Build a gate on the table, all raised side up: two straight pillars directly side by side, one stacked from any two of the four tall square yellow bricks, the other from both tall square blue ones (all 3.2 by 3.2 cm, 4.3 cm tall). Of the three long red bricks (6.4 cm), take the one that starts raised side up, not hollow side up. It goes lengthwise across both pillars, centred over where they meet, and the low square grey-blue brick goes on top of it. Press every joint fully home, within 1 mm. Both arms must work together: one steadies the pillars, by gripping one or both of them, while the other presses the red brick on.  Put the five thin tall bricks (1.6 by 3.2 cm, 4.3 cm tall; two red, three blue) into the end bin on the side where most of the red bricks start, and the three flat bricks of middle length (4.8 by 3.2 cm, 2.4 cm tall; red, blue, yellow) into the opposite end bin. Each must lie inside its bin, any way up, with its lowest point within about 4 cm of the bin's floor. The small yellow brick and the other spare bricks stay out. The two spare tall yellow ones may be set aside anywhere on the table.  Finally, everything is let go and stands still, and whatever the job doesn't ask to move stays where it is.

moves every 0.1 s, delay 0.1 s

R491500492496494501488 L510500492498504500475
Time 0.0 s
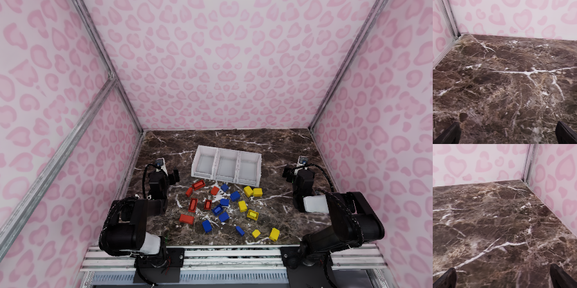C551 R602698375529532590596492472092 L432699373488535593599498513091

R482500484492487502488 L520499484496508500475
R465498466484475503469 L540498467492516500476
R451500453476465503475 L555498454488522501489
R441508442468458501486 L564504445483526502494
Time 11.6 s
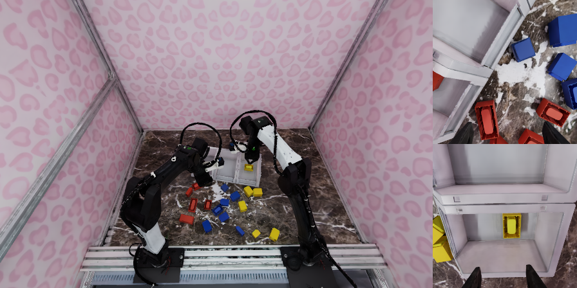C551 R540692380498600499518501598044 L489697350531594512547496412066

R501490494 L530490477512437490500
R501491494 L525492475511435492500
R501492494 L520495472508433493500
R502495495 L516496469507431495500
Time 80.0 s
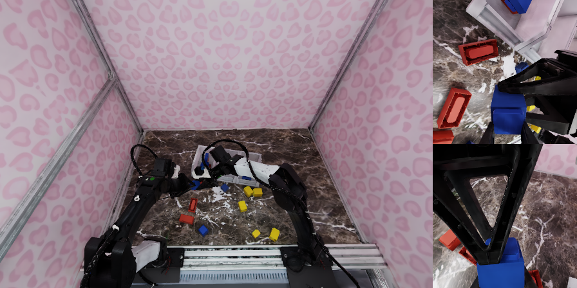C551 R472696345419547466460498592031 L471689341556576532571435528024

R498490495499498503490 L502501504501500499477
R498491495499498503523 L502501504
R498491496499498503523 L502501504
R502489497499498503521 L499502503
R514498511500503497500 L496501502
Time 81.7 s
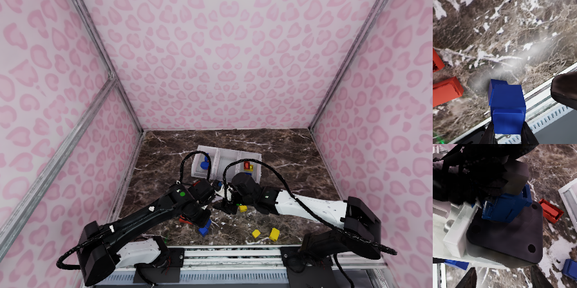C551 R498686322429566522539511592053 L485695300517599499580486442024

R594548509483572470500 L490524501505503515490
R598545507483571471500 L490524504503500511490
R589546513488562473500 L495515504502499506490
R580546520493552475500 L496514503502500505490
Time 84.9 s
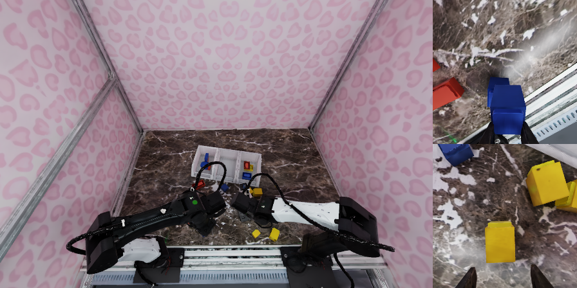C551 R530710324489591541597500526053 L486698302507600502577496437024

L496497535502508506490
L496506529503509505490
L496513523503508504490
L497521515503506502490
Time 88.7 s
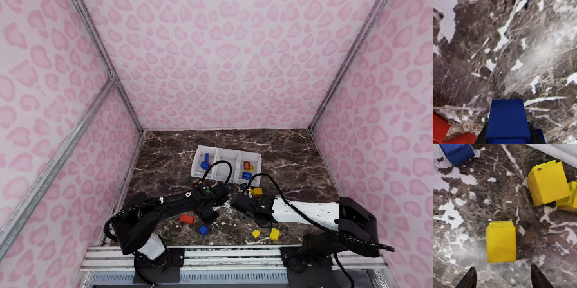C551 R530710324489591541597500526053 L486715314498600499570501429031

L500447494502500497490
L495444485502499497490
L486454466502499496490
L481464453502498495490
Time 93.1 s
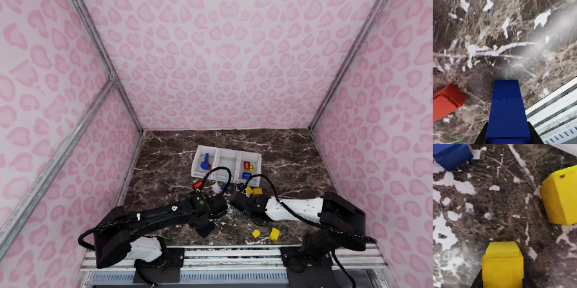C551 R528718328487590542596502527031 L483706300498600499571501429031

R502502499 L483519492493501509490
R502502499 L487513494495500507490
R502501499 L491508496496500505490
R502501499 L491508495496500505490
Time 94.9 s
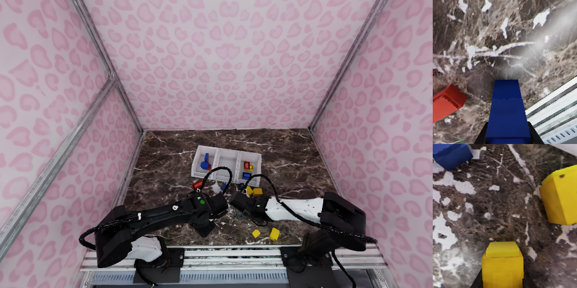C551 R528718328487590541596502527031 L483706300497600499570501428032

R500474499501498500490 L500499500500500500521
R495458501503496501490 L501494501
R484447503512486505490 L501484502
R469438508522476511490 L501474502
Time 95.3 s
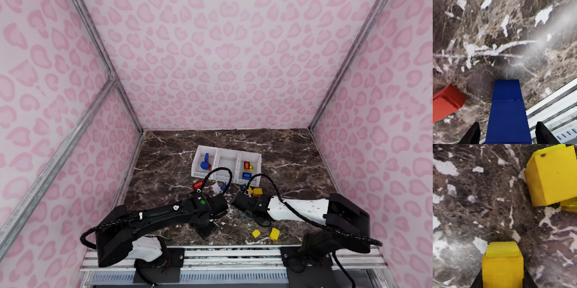C551 R533714325493593537595495530031 L482707300496600498570501428053

R459437509531466516490 L505463508499498494500
R458439510536462518490 L507457512496497490500
R457440512537461521490 L514457524489496478500
R451434513538460525490 L521458534482496468500
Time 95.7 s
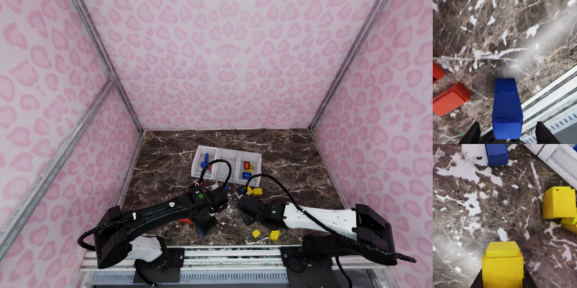C551 R529705322470583547579494561031 L486696305505600496573493432053

R450434513533466527490 L528460540478498459500
R453436512528473526490 L537461539476503453500
R461443513522483523490 L542459537475507449500
R468449513517490520490 L545454536475508446500
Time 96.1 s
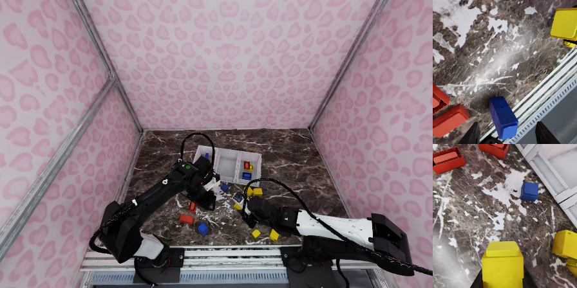C551 R522699321447570547558489581031 L492688322542588477570453446053

R474454512513495518490 L544460526478508452500
R477456512511498517490 L542468515481507458500
R479457512511500517490 L534479500487505471500
R480458513510500516490 L527486493491503480500
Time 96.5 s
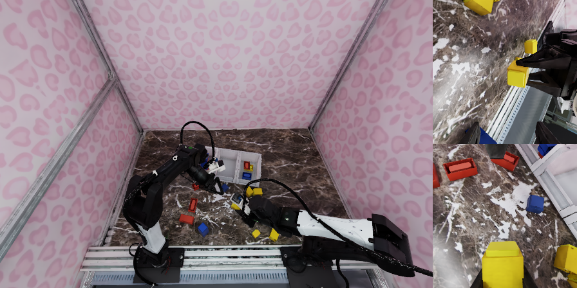C551 R520698321443567547554488583031 L503685331568562459546422458053

R481460512509501516490 L518486494496501487500
R483466511508501513490 L513488495498501490500
R486471509506501511490 L507490498498500492500
R488476508505501509490 L505490499498500493500
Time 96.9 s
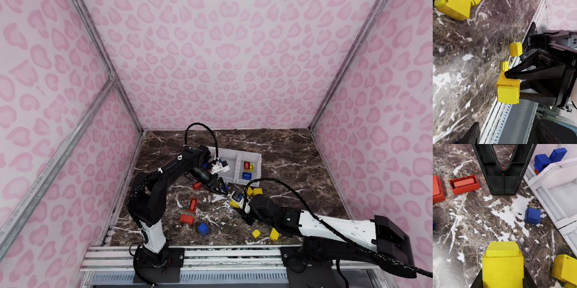C551 R518693323438561549554488583031 L506684330570557457540419458053

R491481507504501507490 L504491498497500494500
R495488504503501505490 L504491498497500494500
R498495502 L503492499498500495500
L502495500499500497500
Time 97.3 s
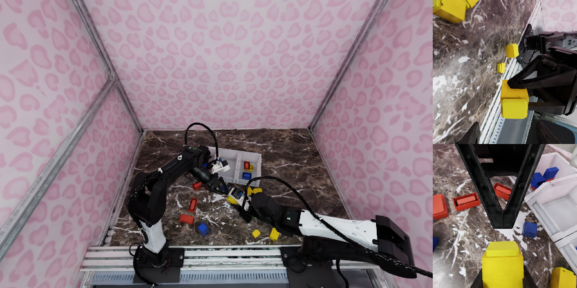C551 R515687324434554552556489582031 L507682330573553457537417459053

R501502500 L501497500
R501503499
R501503499
R501503499
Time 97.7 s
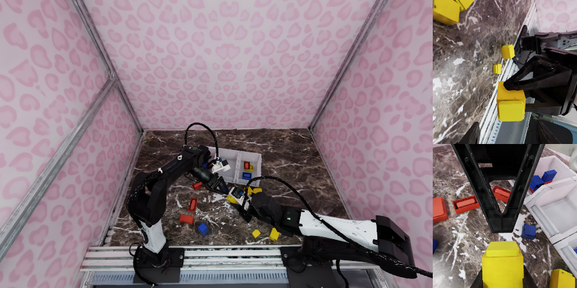C551 R515687325434554553556488582031 L507681329573552456536416460053

R501503499
R501503499
R501503499
R502503500
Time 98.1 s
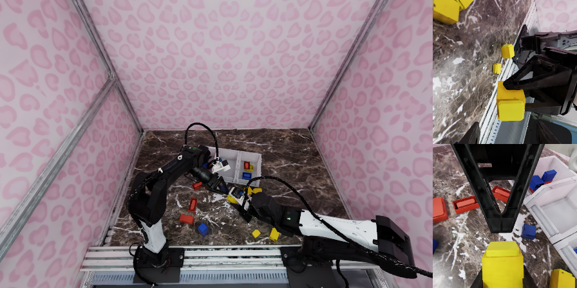C551 R515687325434554553556488582031 L508681329573552456536416460053

R501503500
R501503499
R501503499
R501503499 L507505495
R501503499 L515510490
R501503499 L521514486
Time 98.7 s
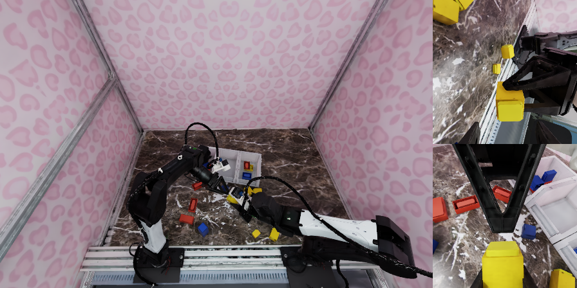C551 R515687325434554553556488582031 L509682329573552456536416460053

R501503499 L524515484
R501503499 L517507492502498500500
R501503499 L510499499503497499500
R501503500 L504494504504497498500
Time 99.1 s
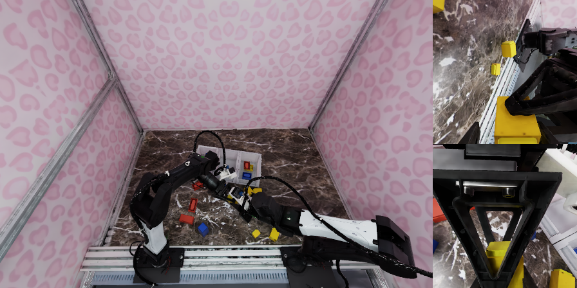C551 R515687325434554553556488582031 L515687323571552453537415462053

R501503500 L501494502504497499500
R501503499 L499495501503498499500
R501502499 L499495500503499499500
L499497500503499499460
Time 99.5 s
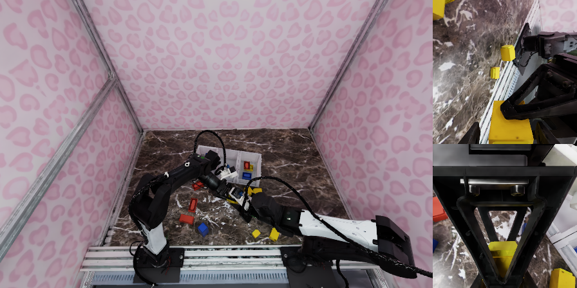C551 R515688324434554552556488582031 L515686324572552455537415461053

L499500500502500500460
L499501500501500501465
L500499500500500500470
L500499499500500500470
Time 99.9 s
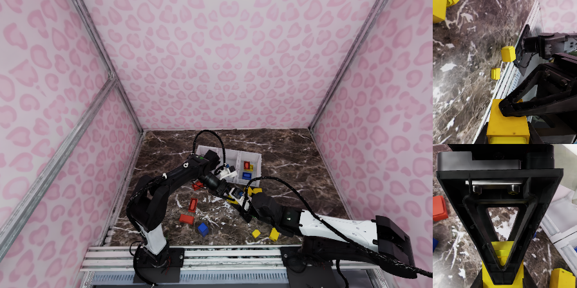C551 R515688324434554552556488582031 L515686324573553456537416460031

L500499500500500500470
R500500500499500499523
R500500499499500499523
R503498497499500499521 L498501501
R505493495 L496502503
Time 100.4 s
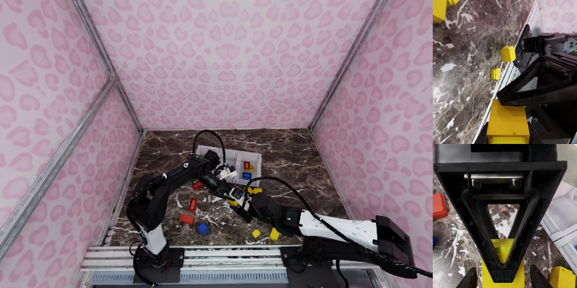C551 R516689324435556552555488582053 L515686324573553456537416460031

R516486488498505500500 L491507503502500503490
R526482480497510499500 L485512503504500507490
R535492474490523494500 L478521496512500519490
R541503475483536490500 L472528487519500529490
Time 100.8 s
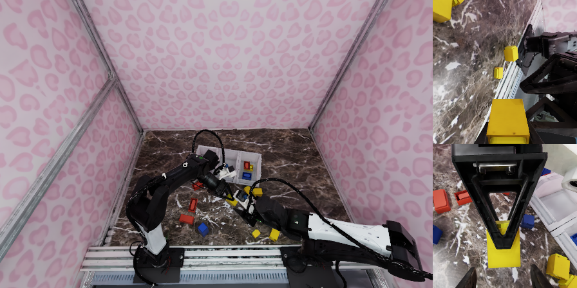C551 R522685317438558553559490580053 L513688325570558459541420457031

R547514479477547487500 L467533481525501538490
R555521481475554486500 L466536480529502543490
R562526481473557488500 L464540485530501546490
R565524478473558491500 L460543490531500548490
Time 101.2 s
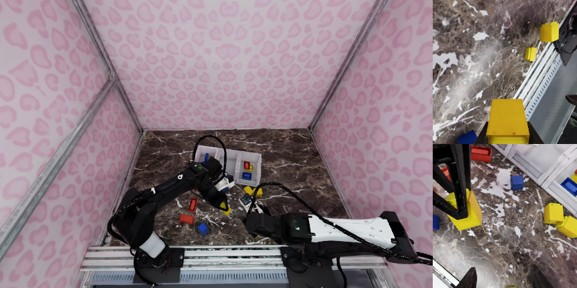C551 R531690309470579554586498551053 L505695314542587474561452437031

R564518476474559496500 L461544495528499542490
R559517471473557499500 L462542498525498537490
R556518467472556502500 L468538503519497525490
R554517465471556505500 L478533507514496515490
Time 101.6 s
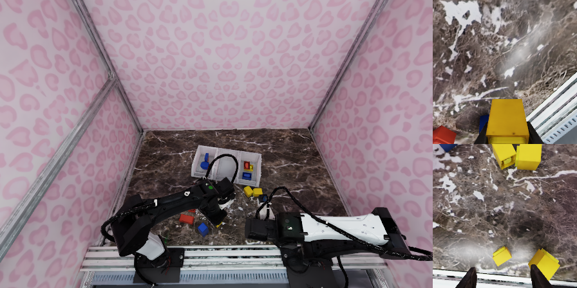C551 R546696303496591541600505499053 L495707308507599493568490427031

R547523470475549504500 L488525510510496507490
R542533474478542501500 L495517510507497504490
R530537483484528496500 L499510509506499502490
R518534490490517494500 L499507507505499502490
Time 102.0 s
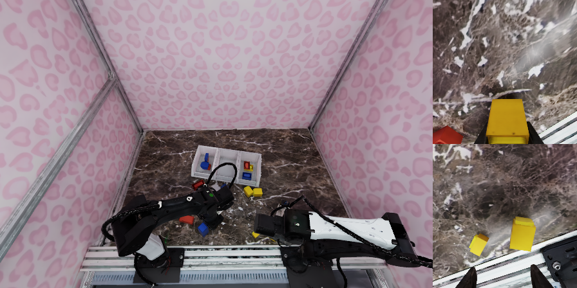C551 R557703297503598521589507455053 L492713309504600498570496429031

R508523495494508496500 L497507505503499503490
R504516497497503497500 L497506504503500503490
R505510498497502497500 L497505504503500503490
R507506497498501496500 L497505504503500504490
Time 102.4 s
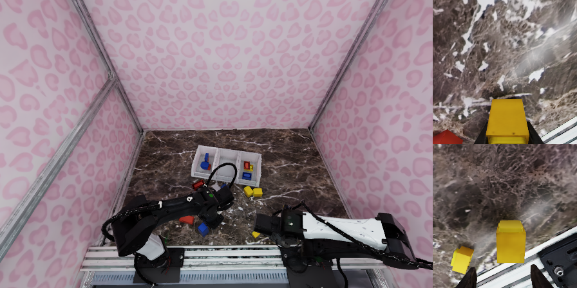C551 R557709296504598517586505449053 L493713309504600500570497429031

R508504497498501496500 L496505503502500503490
R510504496498500495500 L497504502501499503490
R511504496498500494500 L498504501
R511504496498500494500 L498503500
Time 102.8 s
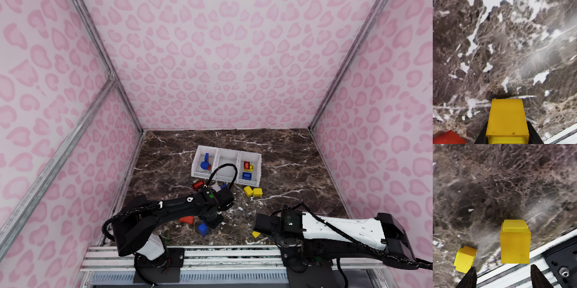C551 R557709297504598517586506449053 L492714310502600502570500429031

R511503496498500494500
R510502497498500495500
R507501498499500497500
R505500498
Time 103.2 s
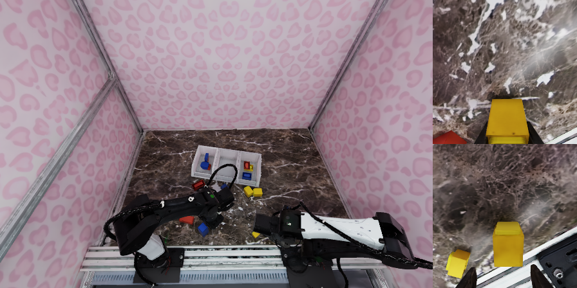C551 R559710296507598516586502449053 L492714310501600502571501429031

R502500499
hold
hold
hold
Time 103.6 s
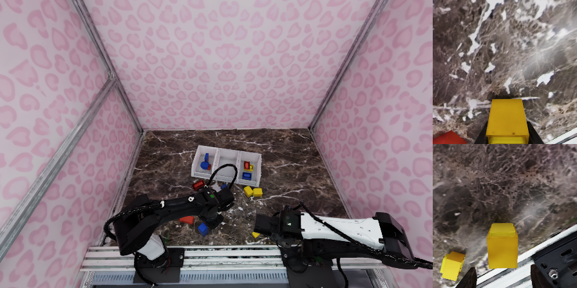C551 R560710296509598515586501448053 L492714310501600502571501429031

R499506502500500500496 L498506498498501502490
R500512503 L496512497496500505490
R499518503 L496511497497500505523
R496519504 L497507498498501503523
R493517505501499503500 L497505498498500502521
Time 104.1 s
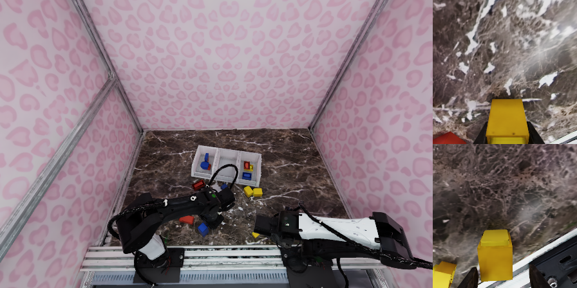C551 R562715295512598514585497447050 L491716310497600499571502429052

R491516506501499504500 L499499499
R491510506501498504500 L500487500
R491506505501498504500 L500476500
R492502504501498504500 L508459504498501494500
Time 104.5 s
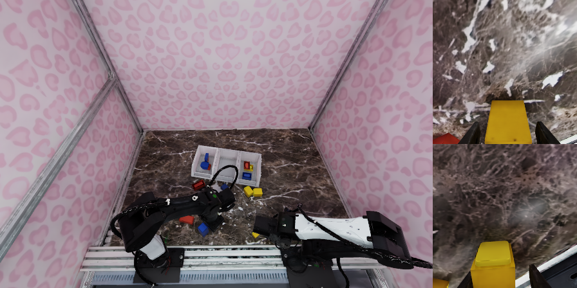C551 R561718296511598515584498446050 L490716309496600498571502429053

R493501502501498503500 L514447507497501489500
R495501502500498502460 L528445514490503475500
R495500502500498502460 L537450519484505466500
R496500501500498501468 L545463521477510458500
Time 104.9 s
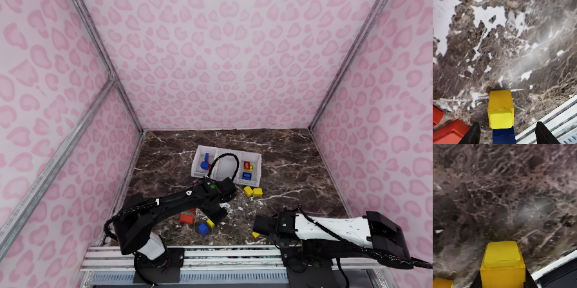C551 R561719297510598515585499447031 L497701315514599494571486431053

R496500501500498501469 L554471519473515453500
R496494501500499501469 L560472517469519451500
R496487501501499501469 L563464518467521449500
R496470501 L559464509471519454500
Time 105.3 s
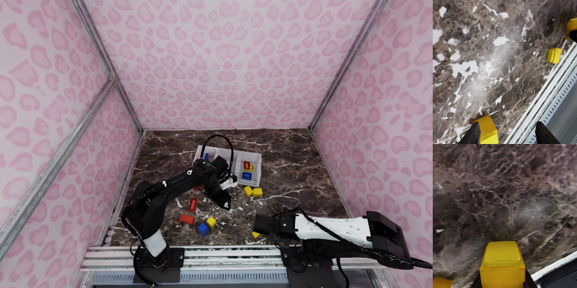C551 R561718297510598515585499448031 L512697325546581464551442436053

R497453501 L551468497474517461500
R495450505503492498490 L535479483481511474500
R496456506505485493490 L524486480486507483500
R493473512510471487490 L515487483492504488500
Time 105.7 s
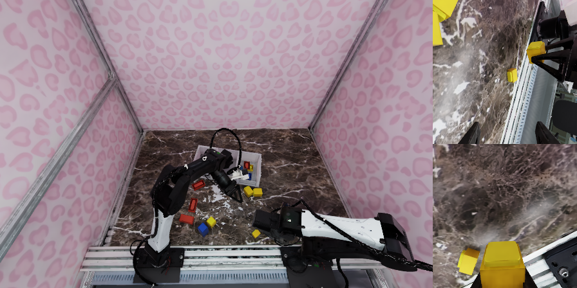C551 R555705298504598517588505452031 L524695326558559444527421444053

R487483519515461484490 L510488489494502491500
R480489526520453485490 L505491495495500493500
R472489531524450488490 L504492496496500494500
R465486535527448494490 L504492497496500494500
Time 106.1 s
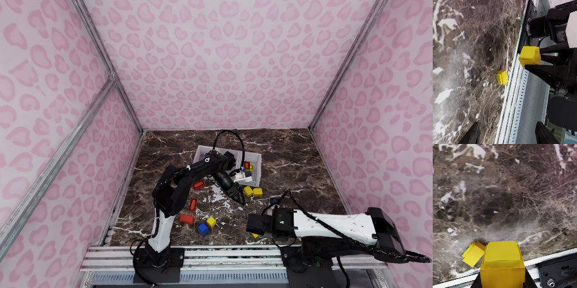C551 R551703302508595532600494492031 L525694324559556442524420446053

R461486536528448496490 L504492497496500494500
R461487535530448498490 L503493498497500495500
R459486534530449501490 L502496498498500496500
R463484529526458504490 L501498499
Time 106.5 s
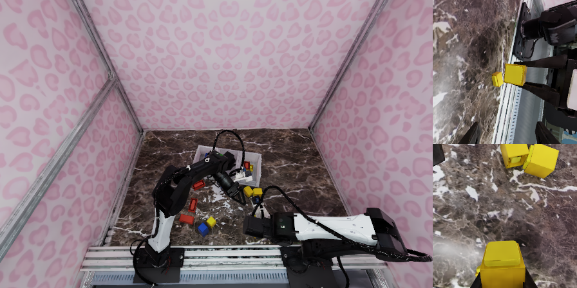C551 R542704310488586550590487542031 L526692323561552441520417448053

R466482525522467505490
R473482518516480505490
R480484512511488505490
R486486508507495505490
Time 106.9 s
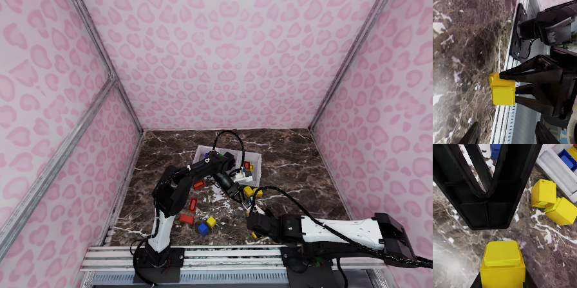C551 R535702314472578556575481563031 L527692323562551440519416448053

R491489506505498505490
R494490505504500504490
R495491505504501505490
R496492504503502504490
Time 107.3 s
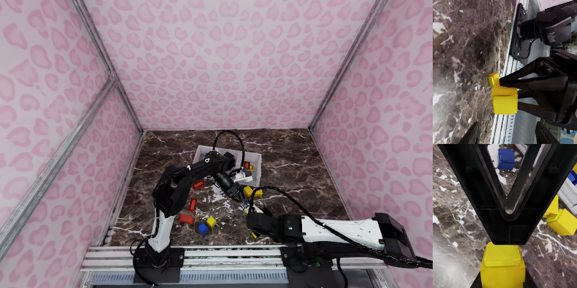C551 R534701315470576557574481565031 L527692323562551440519416448053

R497494503502502503490
R499497502
R499498501
hold
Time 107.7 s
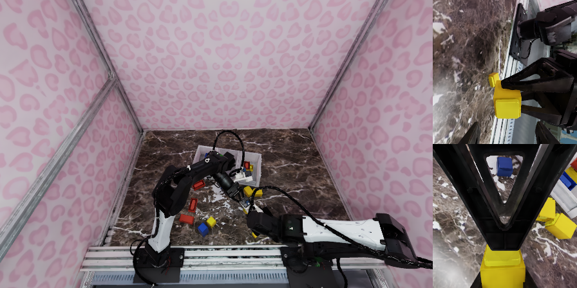C551 R533699316469574559575481564031 L527692323562551440519416448053

hold
hold
hold
L506506494
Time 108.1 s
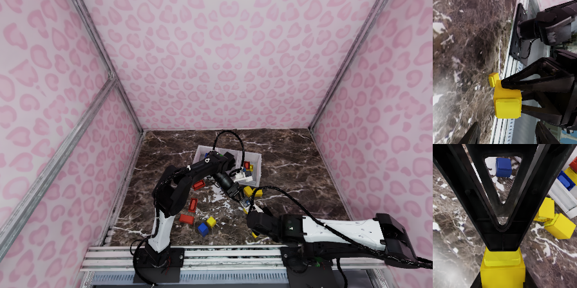C551 R533699316469574559575481563031 L527692323562551440519416448053

L513511487500499500500
L519516481
L522514478499498500500
L518503489501498498500
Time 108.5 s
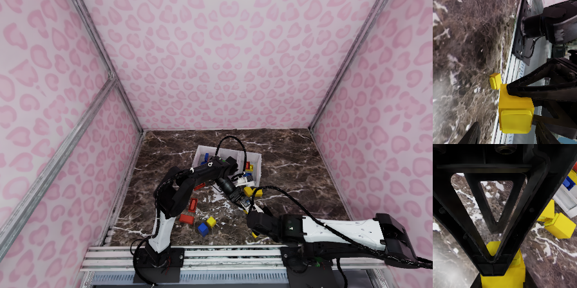C551 R533699316469574559576481563031 L530699316560551438521416451053

L512495499502497496500
R496495502 L508490501503498496500
R497496501 L504490500502499497500
R498497501 L503489499502499497500
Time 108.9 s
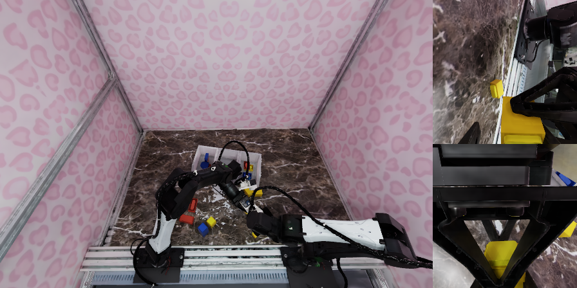C551 R534700316470575559575481563031 L532700316561551440522416451053

R498497501 L502489499502499497500
R499498501 L502490499502500498460
L502492499501500498460
L500498501501500500465
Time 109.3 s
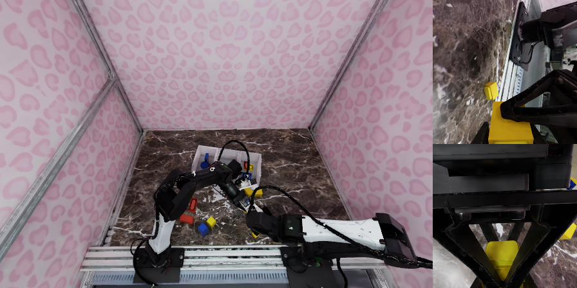C551 R533699316469574559576482563031 L533697316563550440519416450031

L499501502501500501470
L499501502501500501470
L499501502501500501470
R501501499500499499523 L499501501
R501501499500499499523 L500501501
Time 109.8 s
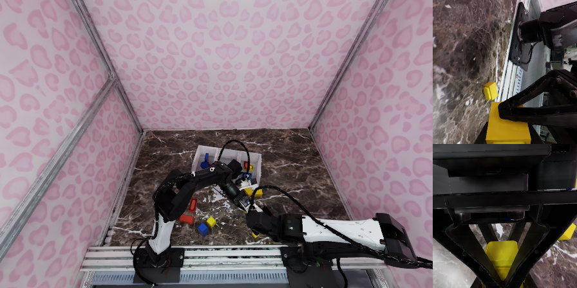C551 R533699316469574559576482563032 L533697316563550440519416450031

R502498496500499500521 L498503503
R504496494 L498504505
R505488486 L496505508503498503490
R506483477500500501500 L495507511507496506490
